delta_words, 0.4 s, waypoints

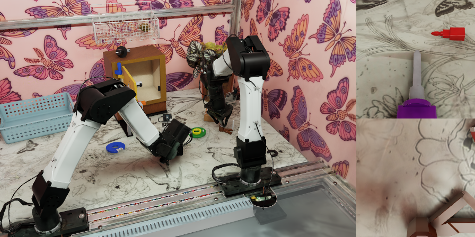R 171 678 1118, 20 97 17, 64 0 -76, 35. L -40 696 993, -4 47 88, 100 -1 5, 42. Camera 715, 0 51 86, 100 0 0

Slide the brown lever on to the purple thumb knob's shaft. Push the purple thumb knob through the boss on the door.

R right 3 down 14 near 1 tipaway 0 L left 1 down 7 away 10 tipnear 1 cw 1 close 1
